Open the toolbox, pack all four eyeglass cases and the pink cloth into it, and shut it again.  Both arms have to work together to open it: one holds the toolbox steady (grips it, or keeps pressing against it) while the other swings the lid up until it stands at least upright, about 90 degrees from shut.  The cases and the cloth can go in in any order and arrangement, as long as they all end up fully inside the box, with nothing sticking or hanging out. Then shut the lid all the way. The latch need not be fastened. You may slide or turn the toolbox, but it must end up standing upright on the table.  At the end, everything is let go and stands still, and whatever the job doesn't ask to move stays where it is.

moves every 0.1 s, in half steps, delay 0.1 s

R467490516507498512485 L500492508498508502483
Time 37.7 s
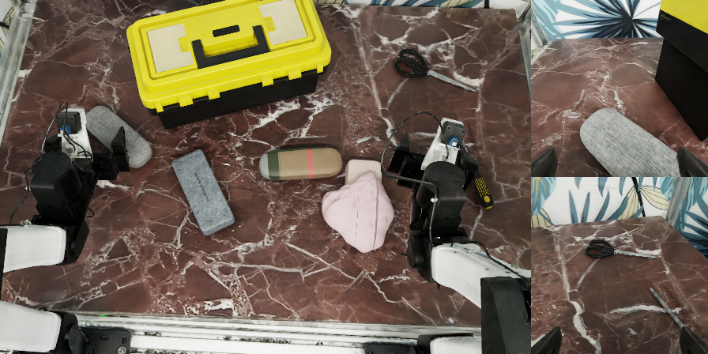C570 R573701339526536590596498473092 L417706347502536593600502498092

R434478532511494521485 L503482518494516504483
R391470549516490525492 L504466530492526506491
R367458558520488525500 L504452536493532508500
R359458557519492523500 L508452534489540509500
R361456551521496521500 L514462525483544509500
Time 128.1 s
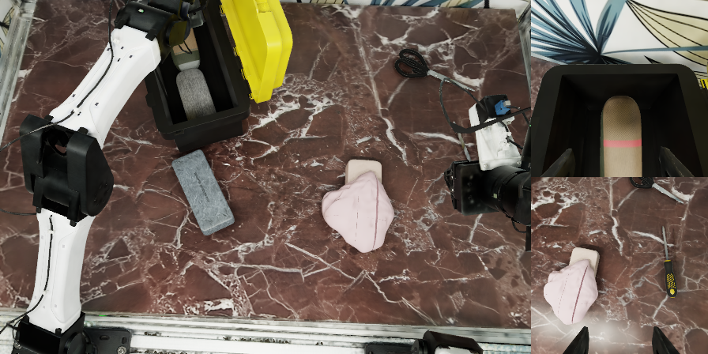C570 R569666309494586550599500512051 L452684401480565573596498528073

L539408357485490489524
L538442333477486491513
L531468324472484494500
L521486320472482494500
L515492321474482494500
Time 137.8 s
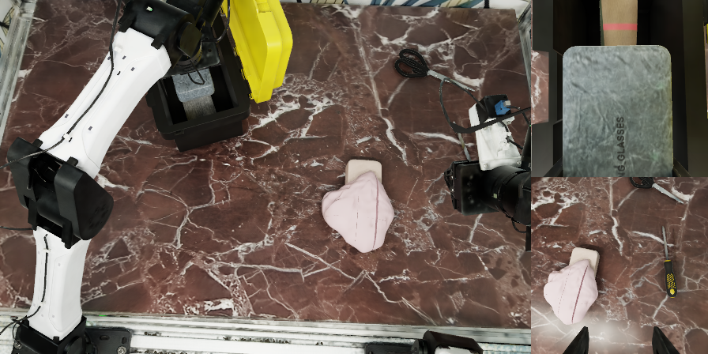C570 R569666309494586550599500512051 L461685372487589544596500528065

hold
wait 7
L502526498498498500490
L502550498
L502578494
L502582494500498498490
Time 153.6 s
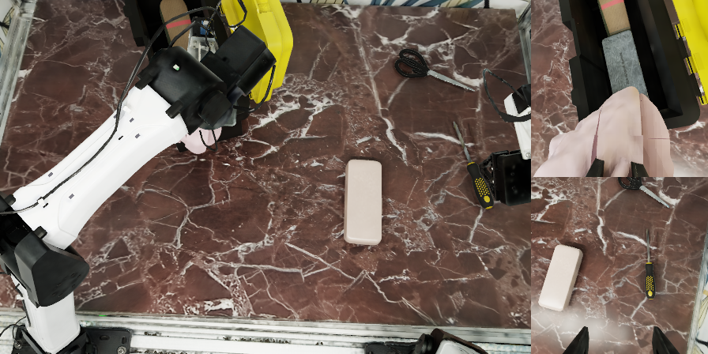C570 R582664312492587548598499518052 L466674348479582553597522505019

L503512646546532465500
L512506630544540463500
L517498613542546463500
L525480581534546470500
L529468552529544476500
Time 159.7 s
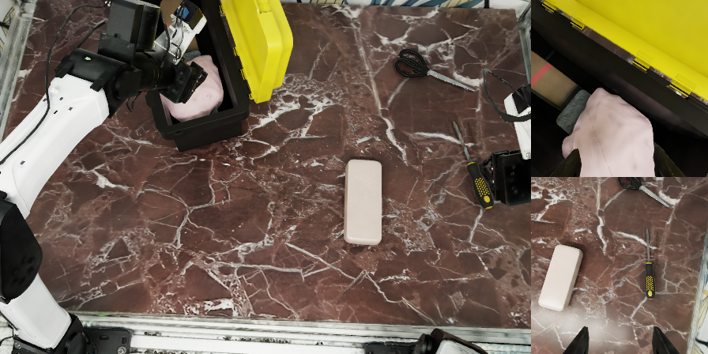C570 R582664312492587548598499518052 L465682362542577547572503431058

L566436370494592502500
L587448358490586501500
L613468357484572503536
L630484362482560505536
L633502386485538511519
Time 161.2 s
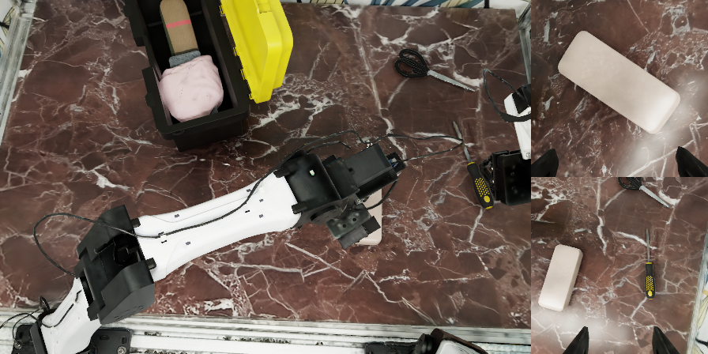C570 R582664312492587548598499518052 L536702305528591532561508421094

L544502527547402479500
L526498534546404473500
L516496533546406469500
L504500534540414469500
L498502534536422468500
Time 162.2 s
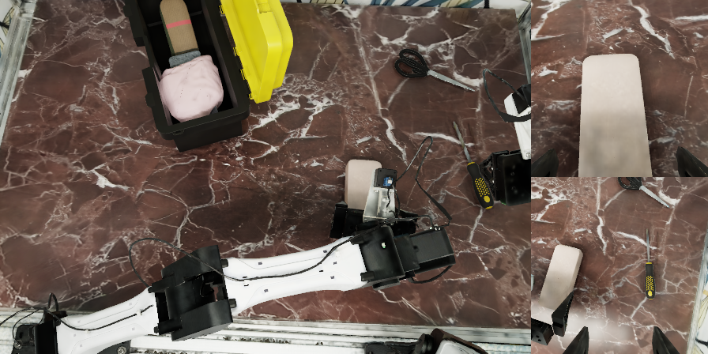C570 R582664312492587548598499518052 L544711309509573568599499488094

L493482512512492501500
L493484512510494501500
L493486510510496503500
L495490508508498503500
L496492506506498504500
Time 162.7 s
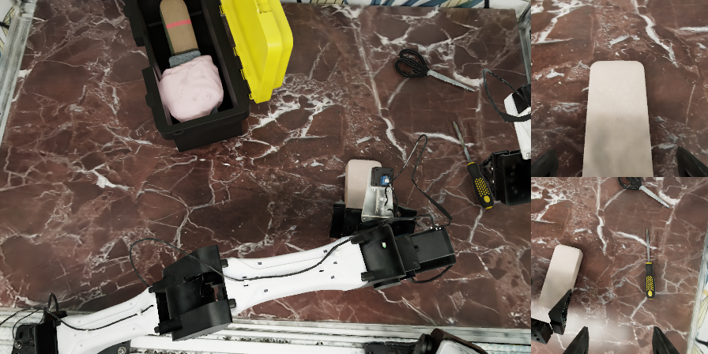C570 R582664312492587548598499518052 L543709310507571571600499491094

L498496502
hold
L498504498
hold
hold
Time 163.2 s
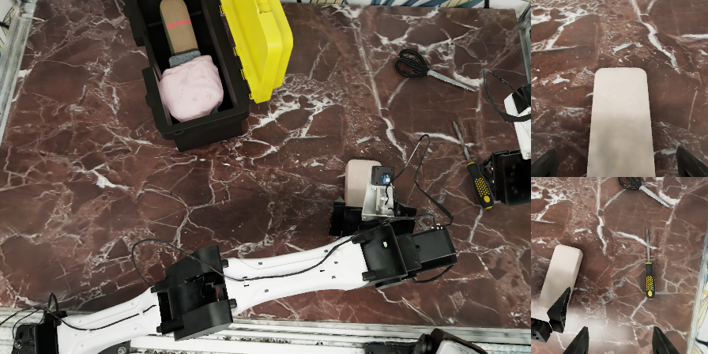C570 R582664312492587548598499518052 L543708310506569572600500492094

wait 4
L500526506
L499550514
L499564520
L501562524
L508548526
L506538528
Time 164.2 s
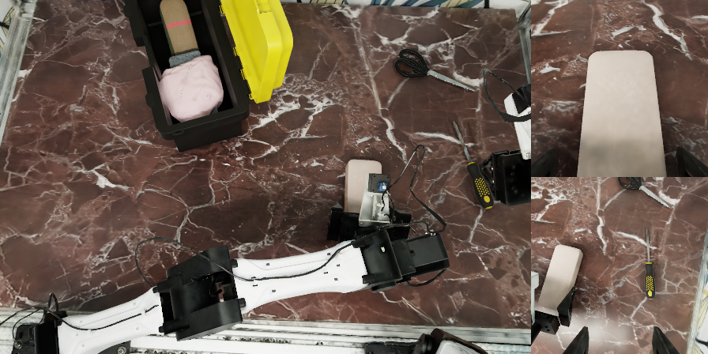C570 R582664312492587548598499518052 L543718311505569572600502491094

L504524526
L501514520
L501508514496502498492
L499508510496502500492
L497508510496502500483
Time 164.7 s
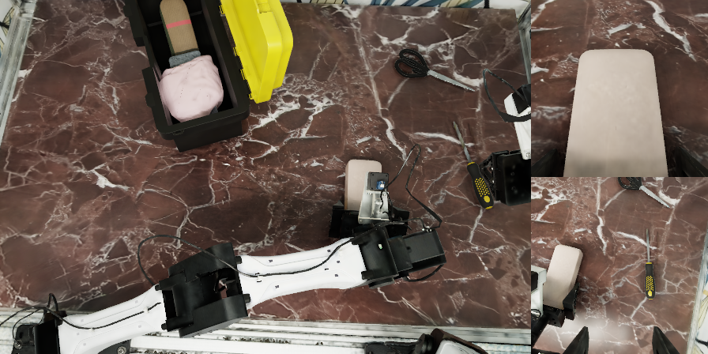C570 R582664312492587548598499518052 L544720313507569572600500491086

L497506508496500500483
L498502506498500500483
L502496502498500498483
L502496498500500500483
L502496500500500500492
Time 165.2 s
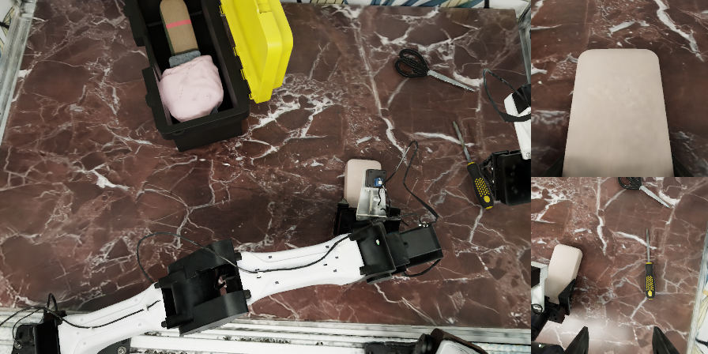C570 R582664312492587548598499518052 L543722314506570571600500491067

L502496500500500500492
L502496500500500500492
L502496500
hold
hold
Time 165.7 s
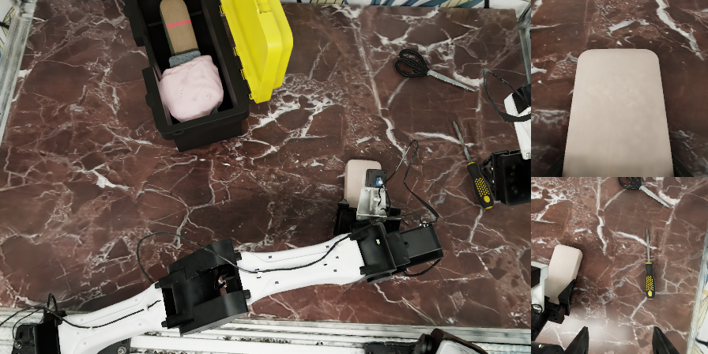C570 R582664312492587548598499518052 L543722314506570571600500491067

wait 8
L500478500
L500458500
L478440503494494500490
L454430507488490503490
L412416507480482507490
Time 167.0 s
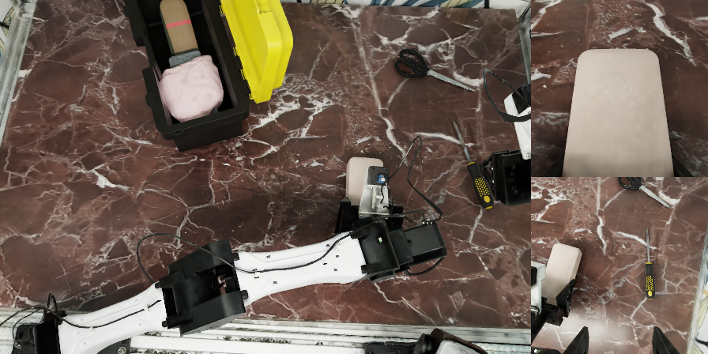C570 R582664312492587548598499518052 L542719314504571570600502492067

L384390511474474506490
L362364511474466504490
L350358505476462503490
L339374496478460507490
L331392488479462511490
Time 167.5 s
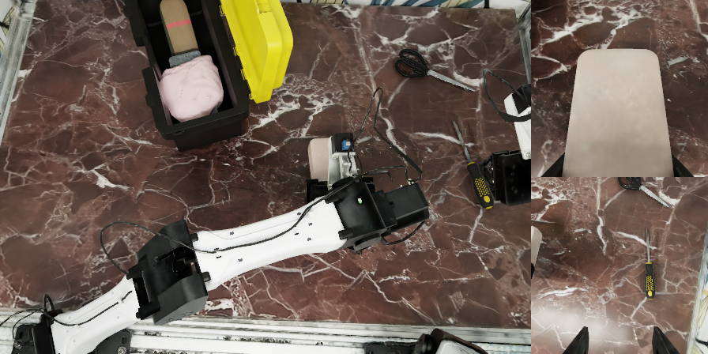C570 R582664312492587548598499518052 L521698319490579561599505510067

L329404491481462511490
L327404497487462509490
L343402516494466500490
L356404531502472496490
L383408559509482489490
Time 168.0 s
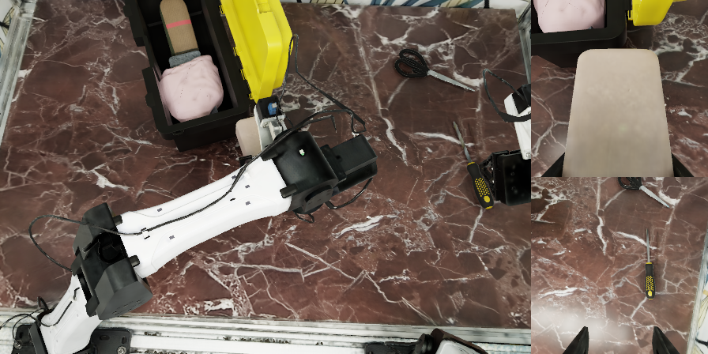C570 R582664312492587548598499518052 L493682324475581552594509532067

L405416582515490485490
L429420611519502483490
L444424628521508483490
L448428637521514487490
L457428641521520487490
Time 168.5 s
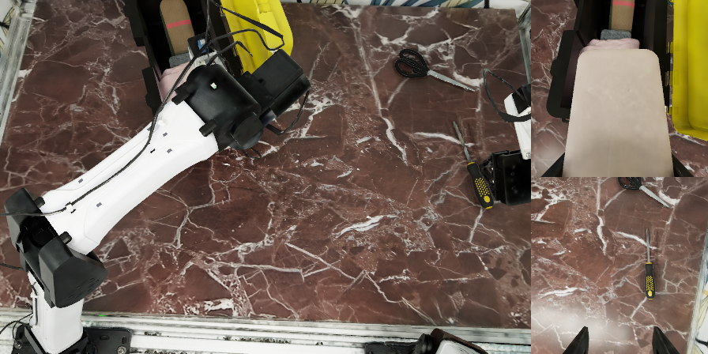C570 R582664312492587548598499518052 L474668349478577559592497539067

L453446641517522491490
L447474640510522495490
L444520638504520502490
L446552632498518504490
L458574625502516508490
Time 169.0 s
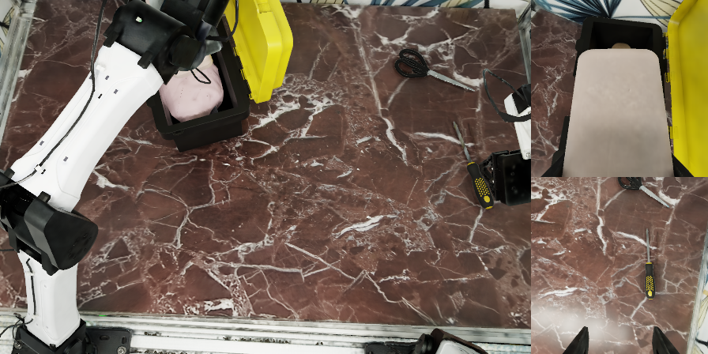C570 R582664312492587548598499518052 L457670376479575563594497535067

L470574626510516507490
L485562615519514509490
L497550608527514508490
L503534588527512508490
L505520574527508508490
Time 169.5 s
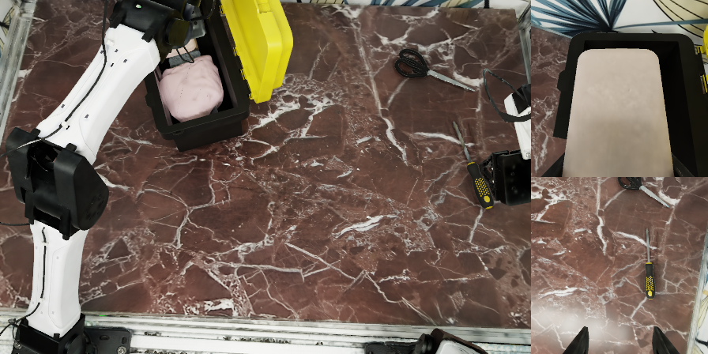C570 R582664312492587548598499518052 L453685394478571567595502530067

L503500552522504505490
L500488534518502503490
L497484520514500499490
L495486514510500499490
L495490510508500500490
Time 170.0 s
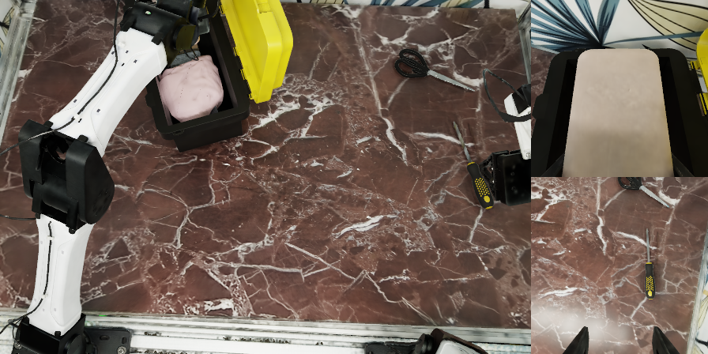C570 R582664312492587548598499518052 L454686399477566572596502528067

L495488508508500500490
L494488506506500500490
L496484504
L500478504506500498490
L502480502
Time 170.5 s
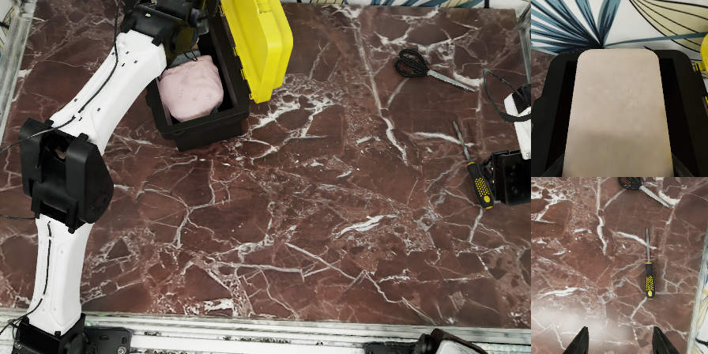C570 R582664312492587548598499518052 L453687400477564573596502528067

L502482500
L502484498
L500484498
L500486498
L498512504
L495540510500498498490
L493562514
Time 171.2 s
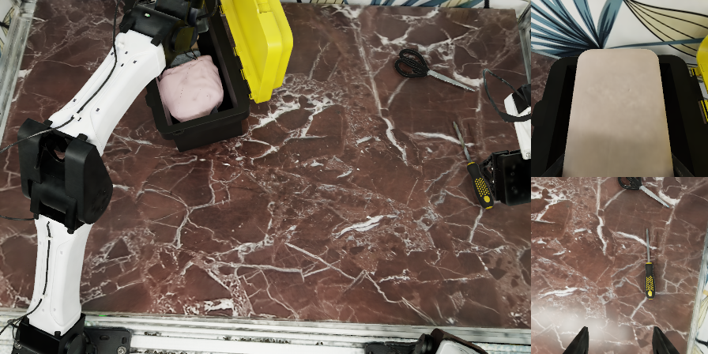C570 R582664312492587548598499518052 L453687401477563574596501528067

L493578516
L493582520
L497586524
L501578520
L503574514492502500490
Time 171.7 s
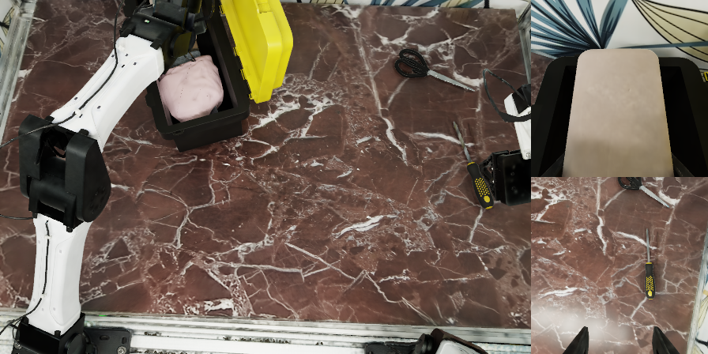C570 R582664312492587548598499518052 L451692404477561575595499530067

L504564508492504500514
L504556506492504500510
L504558504490504501507
L504562498488504503500
L504562498488504503500
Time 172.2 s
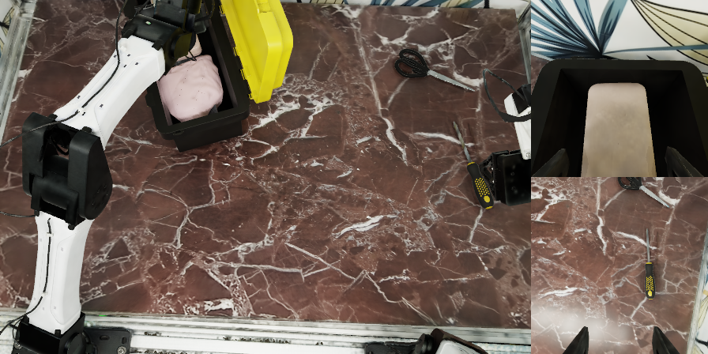C570 R582664312492587548598499518052 L451693405477560576595498530077

L504554496488502501500
L502538494490502501500
L502516496
L500500496
L498496496
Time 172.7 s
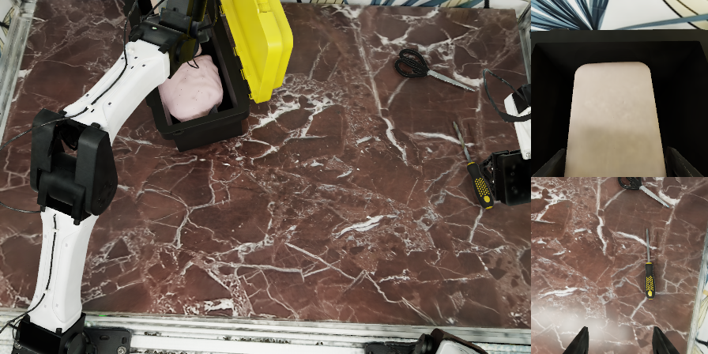C570 R582664312492587548598499518052 L452700405478564573596501528077

L498494498
L498494498
L498492500
L500492500
L498492500
L498492500
L498492500
L500492500
L500492500
L502470494
L503450486
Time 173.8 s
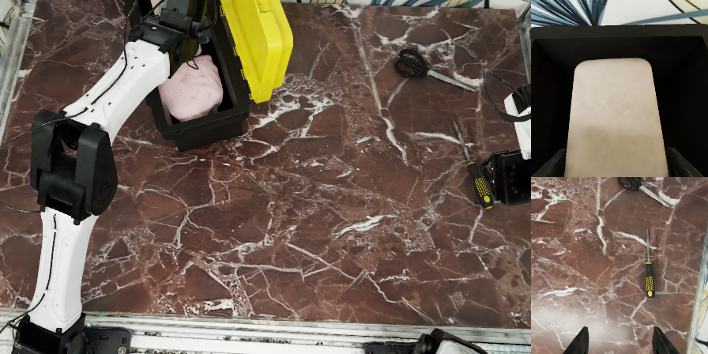C570 R582664312492587548598499518052 L452701404478565573596501528077

L505418480
L506388474
L506376474512510495500
L503380476517520491500
L494406464519534487500
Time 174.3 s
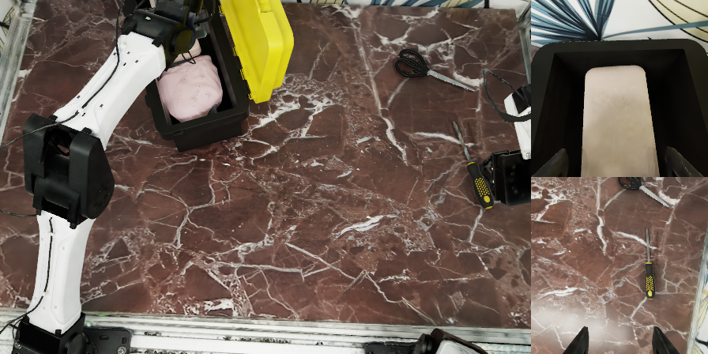C570 R582664312492587548598499518052 L451689399480566573597501526077

L486430465519544485500
L469452452521550485500
L463450446527556482500
L460450430535560482500
L459442424543564479500
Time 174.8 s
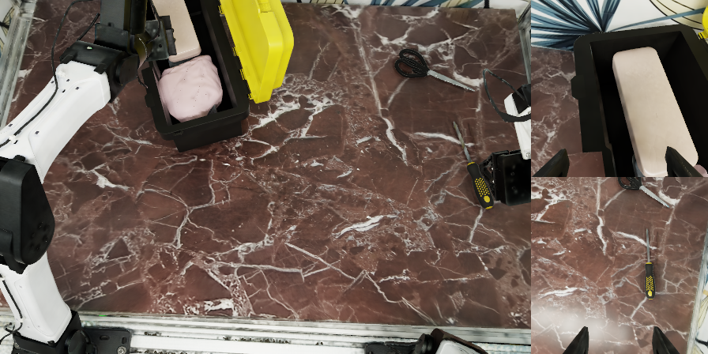C570 R582664312492587548598499518052 L438687384503565576600492504077

L461450414551568483500
L464460408557572484500
L474486403564574490500
L482502403566576494500
L497506412566570500500
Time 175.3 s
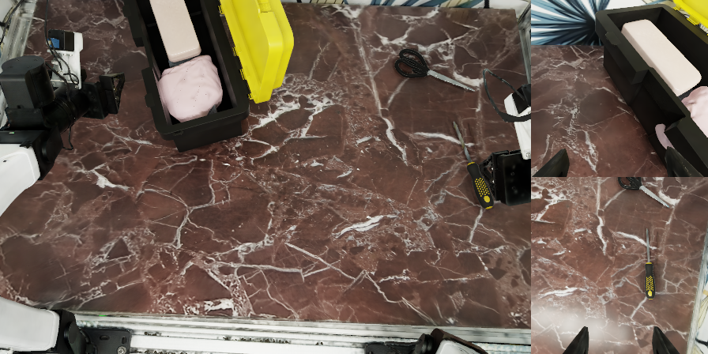C570 R582664312492587548598499518052 L420695360535548581594483469077

L505500420564562504500
L518484441561552508500
L521486453551542509500
L522480473539530508500
L521478483528522506500
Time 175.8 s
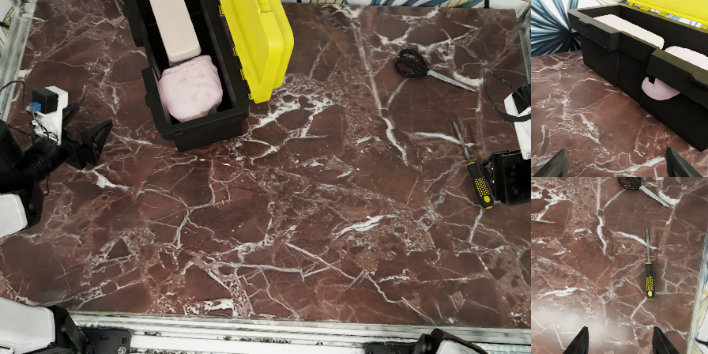C570 R582664312492587548598499518052 L418699350550531581586493449077

L520478493522516505500
L518486493516514503500
L513492491510510503500
L513498489508510502500
L511500491506508502500
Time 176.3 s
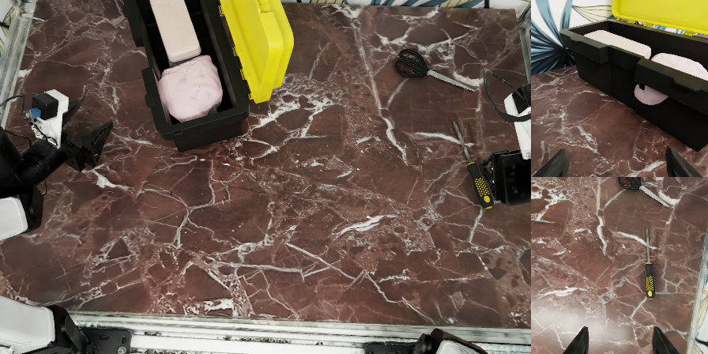C570 R582664312492587548598499518052 L420696349554526580583498445077

L508500496504506500500
hold
hold
hold
hold
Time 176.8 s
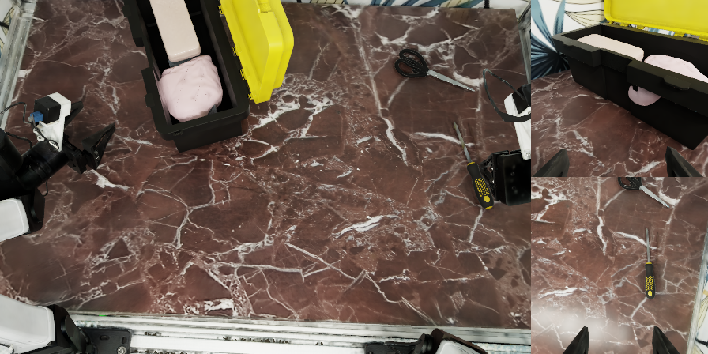C570 R582664312492587548598499518052 L421696349556524579582500442077

hold
L486506505486490493483
L473510510471482486483
L455526517453470479491
L441530526442462478500
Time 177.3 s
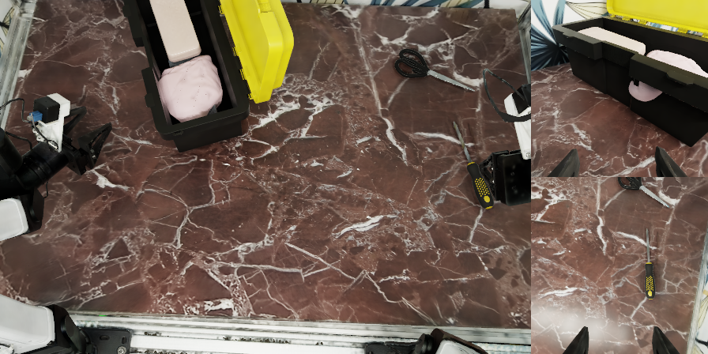C570 R582664312492587548598499518052 L418699349554530579584490446061

L437538524434456476500
L441550518428452476500
L450558509422450475500
L460564504420450473500
L478554501418450469500
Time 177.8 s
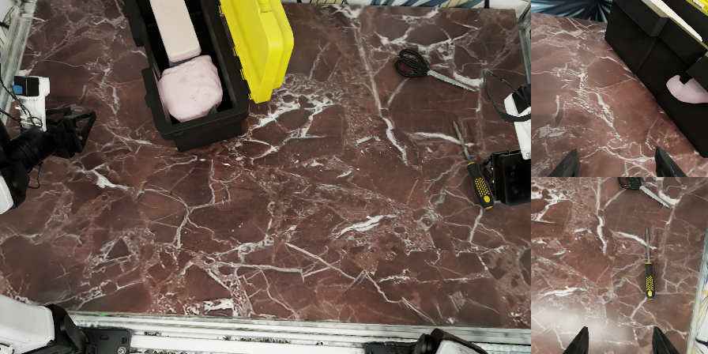C570 R582664312492587548598499518052 L409704354540552575590464477061

L494542500420452467500
L516516501426454467500
L536498502432458466500
L562470500438462464500
L580448503440464462500
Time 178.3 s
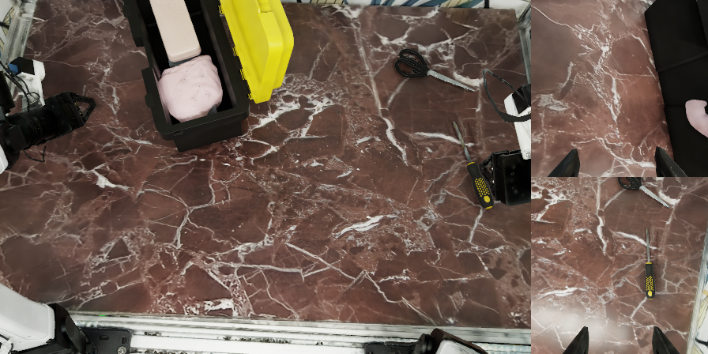C570 R582664312492587548598499518052 L414702359538571559580443517061

L600424498448472463500
L610414493454478465500
L615412481462488472500
L617408475471496478500
L618406471481508487500
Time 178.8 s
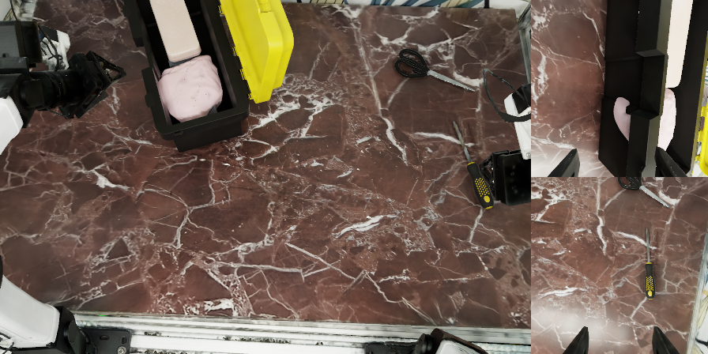C570 R582664312492587548598499518052 L434686362548573549569434530061

L620404469492516497500
L607424473501522510500
L589444478507524524500
L562482490512524539500
L544510503515526553500
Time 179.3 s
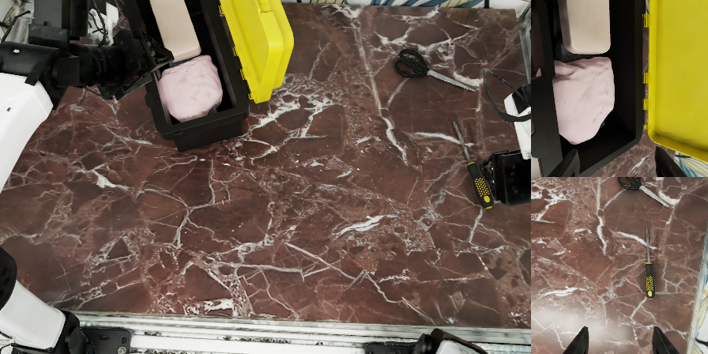C570 R582664312492587548598499518052 L457670359553572544575435515061

L527544514516526567500
L515556521517526577500
L499560524515524581500
L488554525515520581500
L477542521512514569500
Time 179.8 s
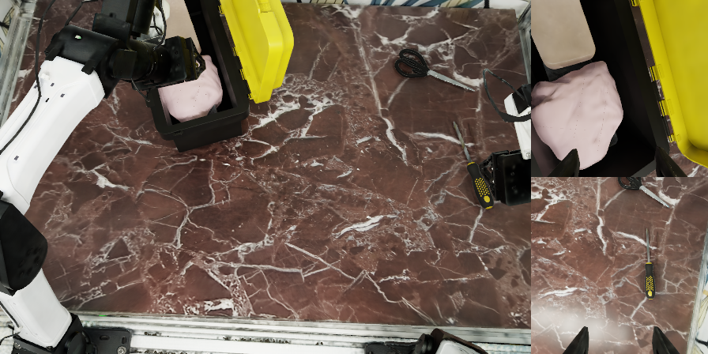C570 R582664312492587548598499518052 L465681363531585543595469494061

L473530514510510560500
L473518510507506548500
L479510509506506540500
L484502505504502528500
L488496501503502520500
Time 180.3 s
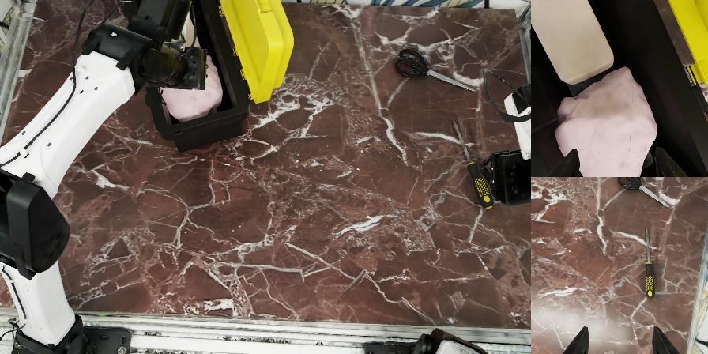C570 R582664312492587548598499518052 L462688366512589545599493487061

L490492497503500514500
L494490496503500512500
L494490496501498510500
L496490496501498510500
L498492496500498508500
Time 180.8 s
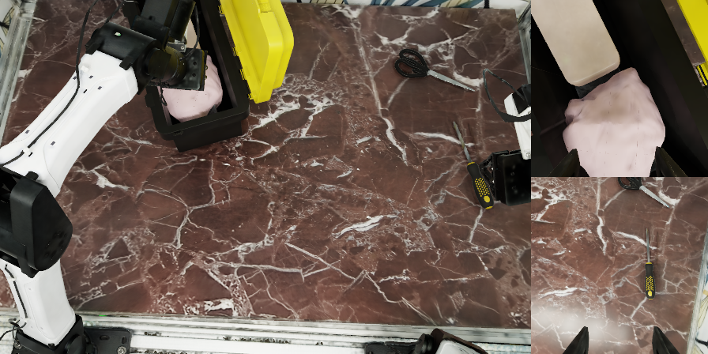C570 R582664312492587548598499518052 L461687366508589546599498487061

L498498496
L496504496
L498504498
hold
hold
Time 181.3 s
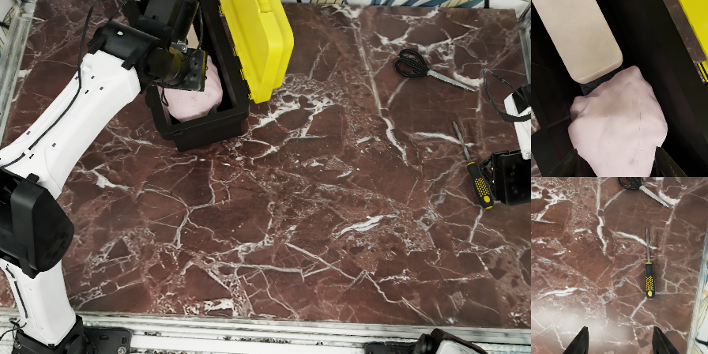C570 R582664312492587548598499518052 L461687366505589545599501487061

hold
L502496502
hold
hold
hold
hold
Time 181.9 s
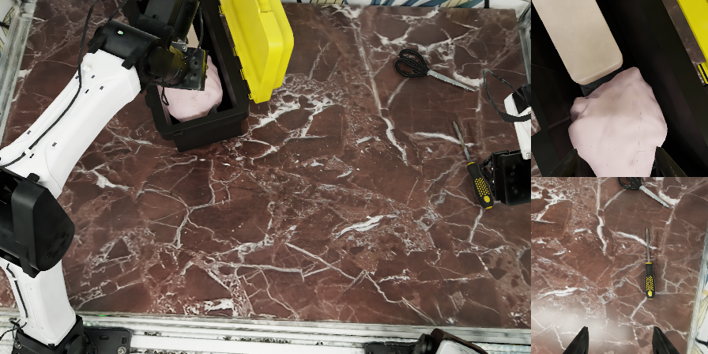C570 R582664312492587548598499518052 L461686366505589546599501487061

hold
L502514502492504498495
L504528502486506501495
L506542504478508501494
L508550498472510504494
L504548494472510504500
L499544488476510503500
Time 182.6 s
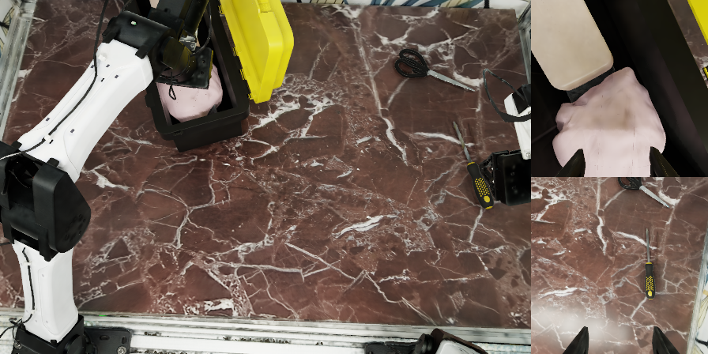C570 R582664312492587548598499518052 L464694368505593535599501484050

L493540484482506501500
L491536489490504501500
L490530495494502498500
L490532495
L490522499
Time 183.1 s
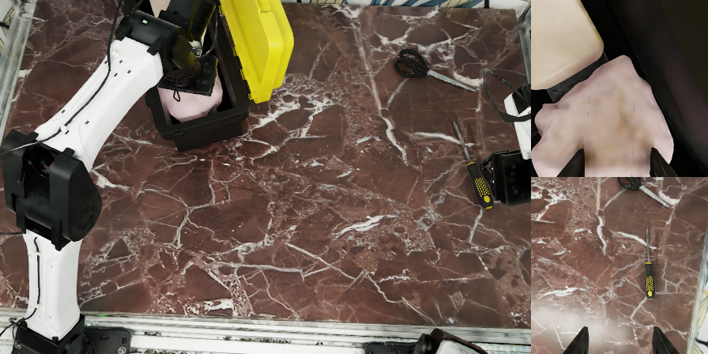C570 R582664312492587548598499518052 L464699366505595530598501482050

L492514500
L492510500
L490510499
L490510499
L490510497
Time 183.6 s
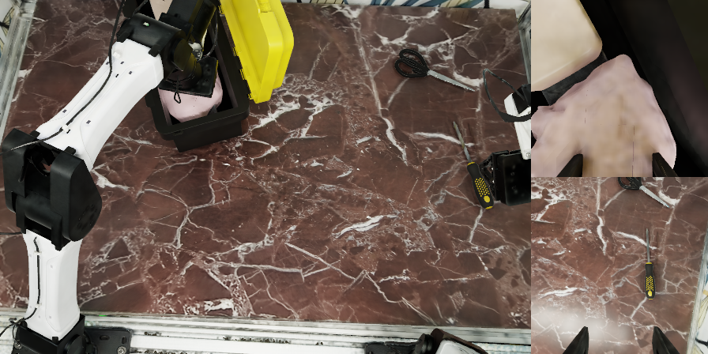C570 R582664312492587548598499518052 L464700367505595530598500482050

L492506498
L496502498
hold
L502496500
L500494500
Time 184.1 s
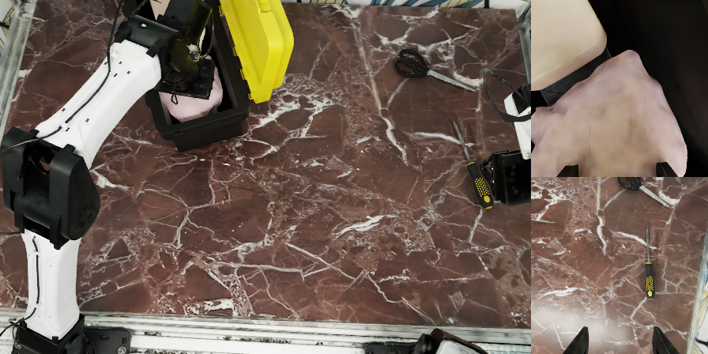C570 R582664312492587548598499518052 L463702367506595529598500482050

L500494498
L500494500
L500494500
L500494500
L500494500
L500494500
L500494500500500500495
L500494500500500500495
L500494500500500500494
L500494500502500500494
L500494500502500500494
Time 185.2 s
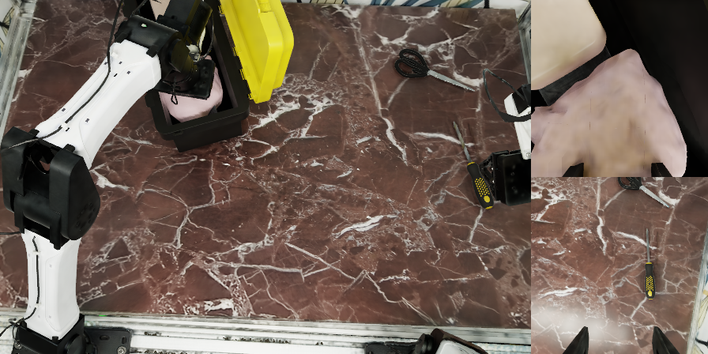C570 R582664312492587548598499518052 L463702366506596529598500481042

L500494502502500500494
L500496500502500500494
L500496500502500500494
L500496500502500500494
L502496500502500500494
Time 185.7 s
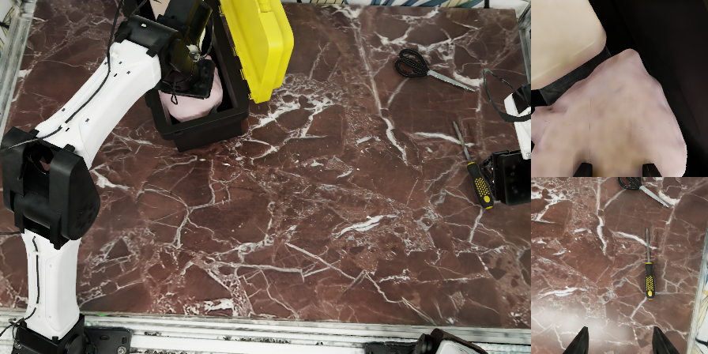C570 R582664312492587548598499518052 L463701366506596529598500481030

L502496500502502500494
L502498500500502500494
L502500500500500500495
L502502500500500500495
L500502500500500500507
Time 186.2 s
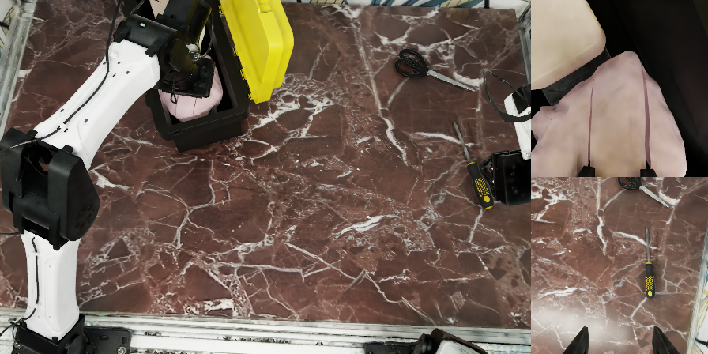C570 R582664312492587548598499518052 L463701366506595529598500481028

hold
hold
hold
L502498500
L504494500
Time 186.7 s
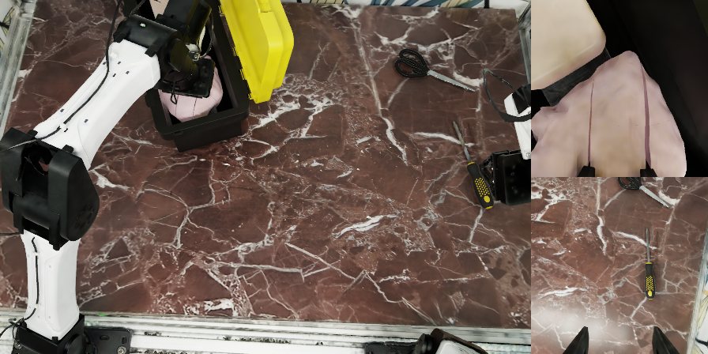C570 R582664312492587548598499518052 L463701366506595529598500481028

L508494502
L512494503500502500500
L514494505
L516498505
L514508503
L514516501496502502500
L510518499
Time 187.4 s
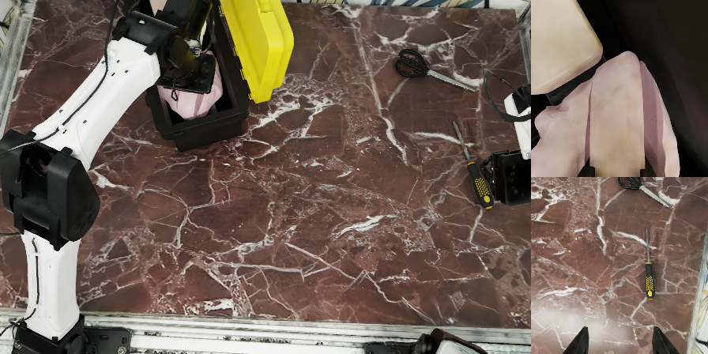C570 R582664312492587548598499518052 L464698367507595531598499480028

L506520502
L506522502
L506522500
L506522500
L504522500
